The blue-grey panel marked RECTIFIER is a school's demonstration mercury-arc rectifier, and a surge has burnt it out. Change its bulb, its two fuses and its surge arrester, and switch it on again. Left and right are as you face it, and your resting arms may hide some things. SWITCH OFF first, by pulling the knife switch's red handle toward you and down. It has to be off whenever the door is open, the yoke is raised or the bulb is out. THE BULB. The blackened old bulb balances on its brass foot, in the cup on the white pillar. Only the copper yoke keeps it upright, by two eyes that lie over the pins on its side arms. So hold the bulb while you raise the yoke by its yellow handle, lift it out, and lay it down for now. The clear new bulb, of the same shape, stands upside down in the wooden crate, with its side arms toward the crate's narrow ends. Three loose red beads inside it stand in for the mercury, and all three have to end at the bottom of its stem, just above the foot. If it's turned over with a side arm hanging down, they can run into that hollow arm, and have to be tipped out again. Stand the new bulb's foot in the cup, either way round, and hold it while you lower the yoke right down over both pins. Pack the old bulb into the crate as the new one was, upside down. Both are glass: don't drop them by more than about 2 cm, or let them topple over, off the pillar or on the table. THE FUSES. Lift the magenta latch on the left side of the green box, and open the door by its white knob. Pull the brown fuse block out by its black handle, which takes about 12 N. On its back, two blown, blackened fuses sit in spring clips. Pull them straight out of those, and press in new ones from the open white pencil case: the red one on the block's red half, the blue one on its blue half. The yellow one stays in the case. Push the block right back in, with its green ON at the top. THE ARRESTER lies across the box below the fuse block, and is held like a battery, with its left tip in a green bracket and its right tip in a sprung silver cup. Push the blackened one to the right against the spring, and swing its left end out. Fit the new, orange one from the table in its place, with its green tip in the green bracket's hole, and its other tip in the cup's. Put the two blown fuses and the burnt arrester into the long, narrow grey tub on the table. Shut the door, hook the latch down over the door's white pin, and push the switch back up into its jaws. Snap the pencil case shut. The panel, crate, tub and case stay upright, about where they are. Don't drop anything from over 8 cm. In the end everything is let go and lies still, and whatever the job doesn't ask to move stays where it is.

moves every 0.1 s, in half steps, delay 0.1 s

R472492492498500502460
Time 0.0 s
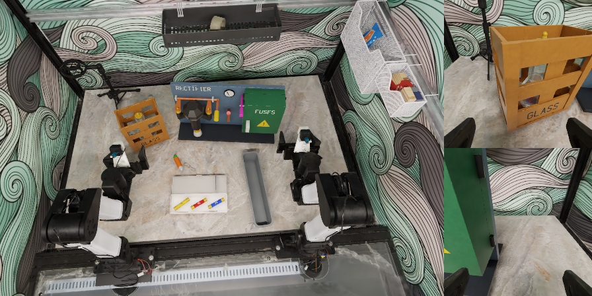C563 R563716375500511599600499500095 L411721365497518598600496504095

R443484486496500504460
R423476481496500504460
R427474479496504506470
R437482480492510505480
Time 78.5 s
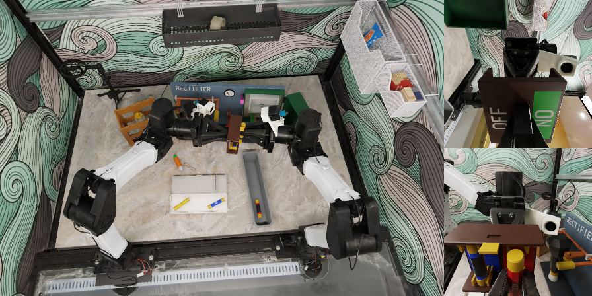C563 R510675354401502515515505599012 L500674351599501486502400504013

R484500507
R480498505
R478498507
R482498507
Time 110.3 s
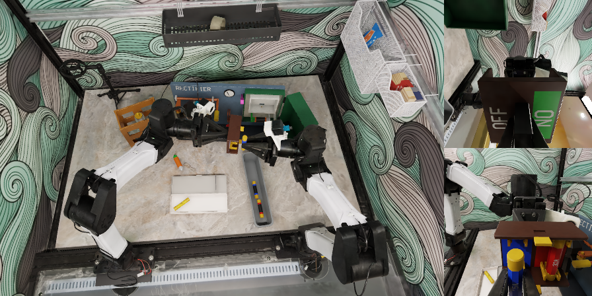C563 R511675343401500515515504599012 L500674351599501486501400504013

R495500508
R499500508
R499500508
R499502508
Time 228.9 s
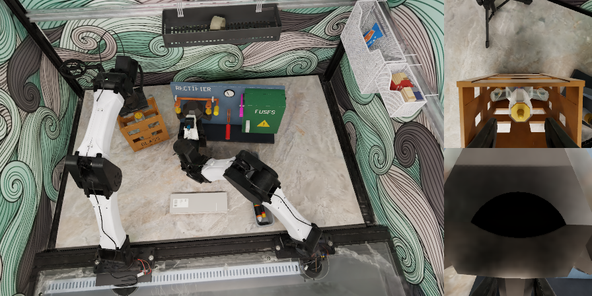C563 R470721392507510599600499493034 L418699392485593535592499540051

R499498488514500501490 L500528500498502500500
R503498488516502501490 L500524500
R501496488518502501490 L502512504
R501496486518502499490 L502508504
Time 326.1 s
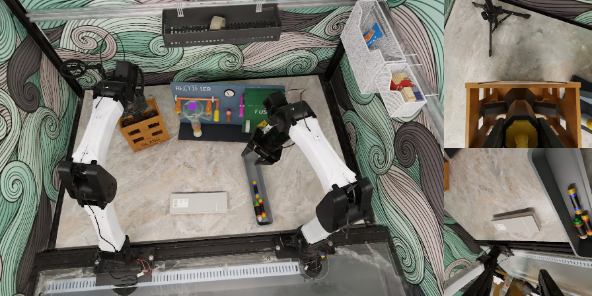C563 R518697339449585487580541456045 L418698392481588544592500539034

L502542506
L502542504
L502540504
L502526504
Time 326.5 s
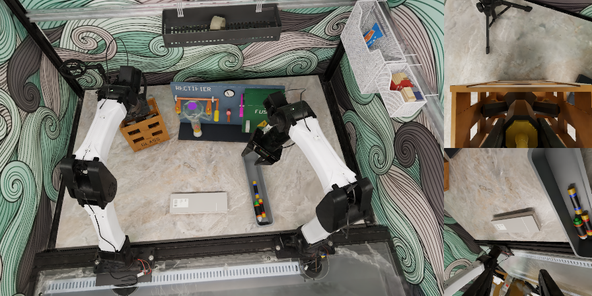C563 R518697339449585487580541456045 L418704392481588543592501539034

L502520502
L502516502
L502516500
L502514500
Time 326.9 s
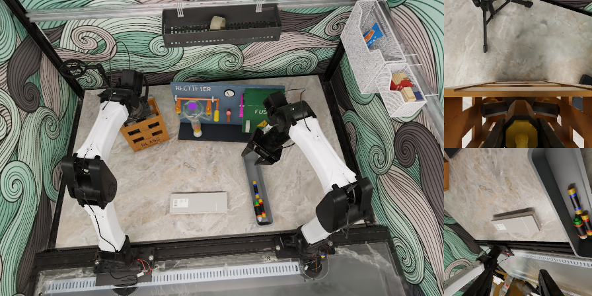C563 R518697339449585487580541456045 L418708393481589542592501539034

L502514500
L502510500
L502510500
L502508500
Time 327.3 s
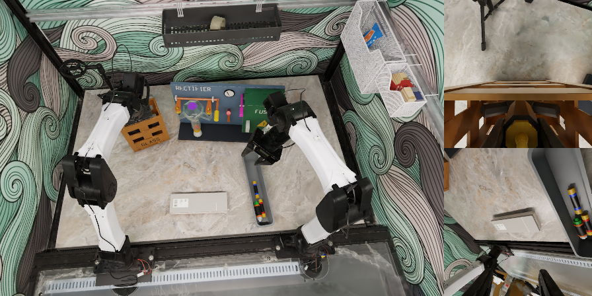C563 R518697339449585487580541456045 L418711393481589542592502539034

L502506500
hold
hold
hold
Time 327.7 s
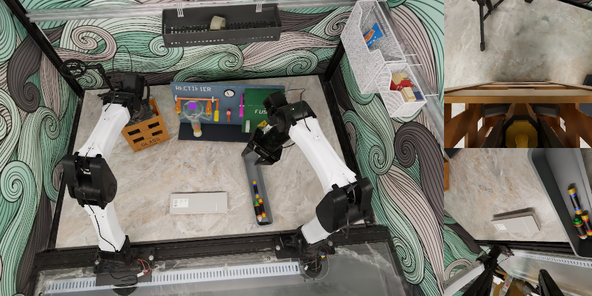C563 R518697339449585487580541456046 L418712393481589542592501539034

L500500498500500498514
L500500498500500498514
L500500496500500498511
L501502492
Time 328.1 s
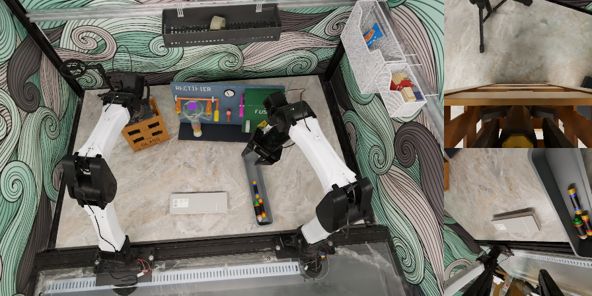C563 R518697339449585487580541456046 L418712394481588544592500539046

L501500492
L500494494
L500494494
L500494494
L500494494
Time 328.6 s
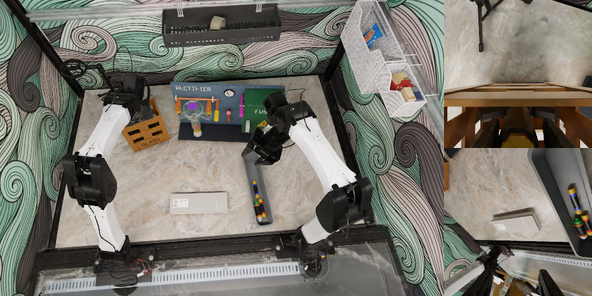C563 R518697339449585487580541456046 L418713393481588543592500539047

L498496496
L498482496
L498470498
L498456500
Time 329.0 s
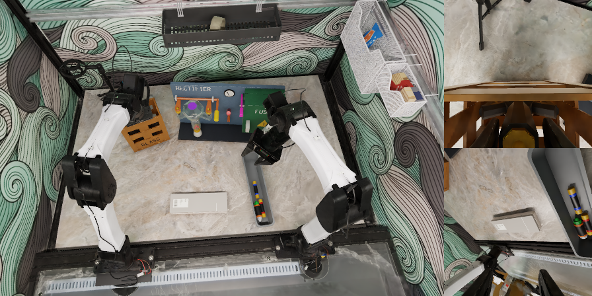C563 R518697339449585487580541456046 L418712392482589542592500538047

L500446502
L504446496
L507450486
L512450475
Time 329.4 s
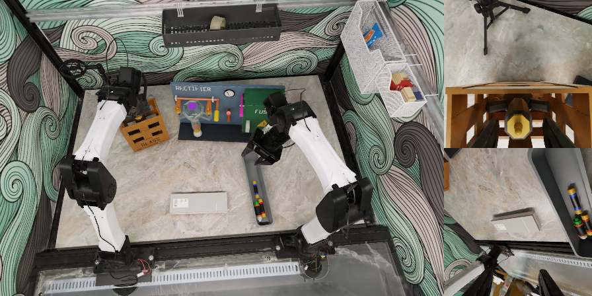C563 R518697339449585487580541456046 L418703393482588544592499539047

L516446467
L521434457
L525426452
L518446463
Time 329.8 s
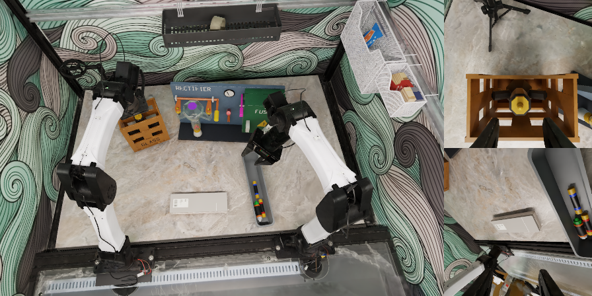C563 R518697339449585487580541456046 L420695388483588543592499539047

L508472476
L501496490
L500506498
L502504504
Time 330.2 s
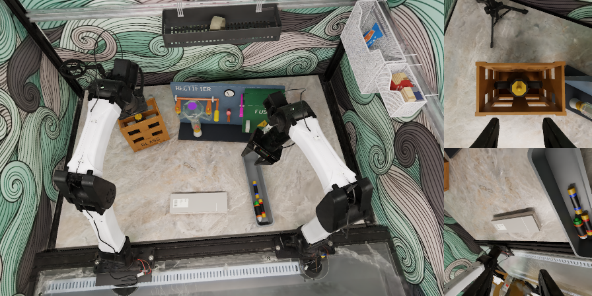C563 R518697339449585487580541456046 L421688384483589543592499539047

L501504508
L501508508
L501510508
L502512506
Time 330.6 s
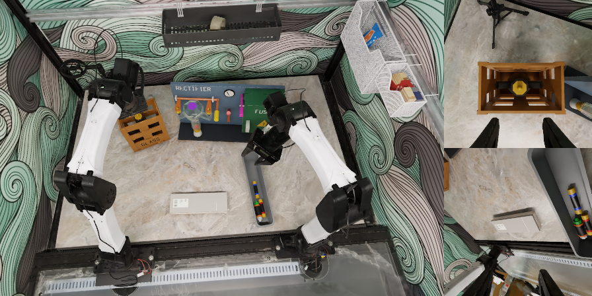C563 R518697339449585487580541456046 L421687384482588544592500539047

L502510506
L502506504
hold
hold
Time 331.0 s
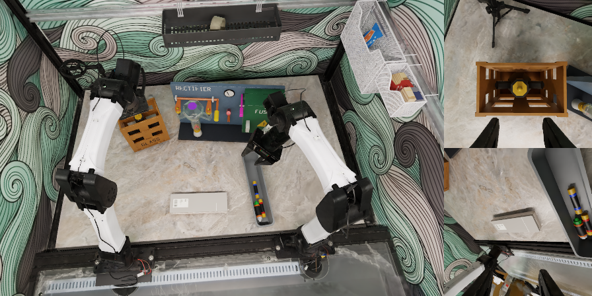C563 R518697339449585487580541456046 L422689385481589542592500539047

hold
hold
hold
hold
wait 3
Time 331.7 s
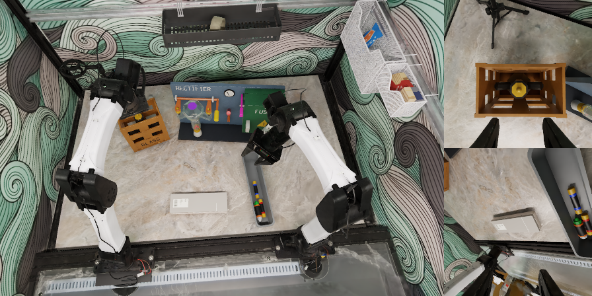C563 R518697339449585487580541456046 L422689385481588543592500539047

hold
hold
hold
hold
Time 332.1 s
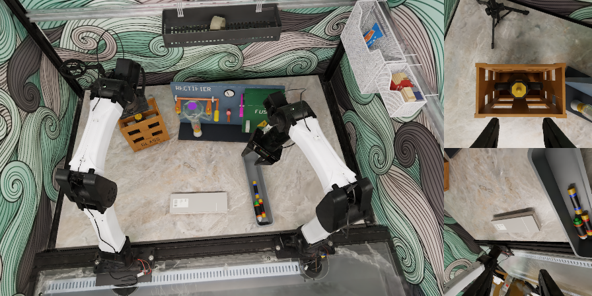C563 R518697339449585487580541456046 L422689385481588543592500539047

done
